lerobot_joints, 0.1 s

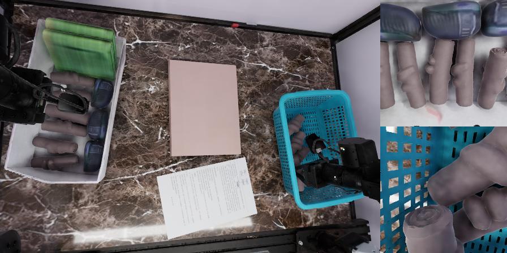R joints 20 82 52 -50 -8 8, 245 -299 71, 10 18 -98, 19 -97 -16, 51. L joints 3 121 122 -90 8 102, 406 404 159, -1 -14 -99, -99 13 -1, 41. Camera 289 202 702, 13 -22 -97, -2 -98 22
{"right_j1.pos": 20.1, "right_j2.pos": 82.0, "right_j3.pos": 51.6, "right_j4.pos": -50.1, "right_j5.pos": -7.8, "right_j6.pos": 7.6, "right_grip.pos": 53, "left_j1.pos": 3.4, "left_j2.pos": 121.1, "left_j3.pos": 122.0, "left_j4.pos": -89.7, "left_j5.pos": 7.8, "left_j6.pos": 101.5, "left_grip.pos": 43}

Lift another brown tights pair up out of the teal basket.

{"right_j1.pos": 20.5, "right_j2.pos": 83.2, "right_j3.pos": 51.6, "right_j4.pos": -48.5, "right_j5.pos": -8.8, "right_j6.pos": 6.6, "right_grip.pos": 53, "left_j1.pos": 3.3, "left_j2.pos": 119.7, "left_j3.pos": 124.7, "left_j4.pos": -89.0, "left_j5.pos": 10.0, "left_j6.pos": 101.4, "left_grip.pos": 43}
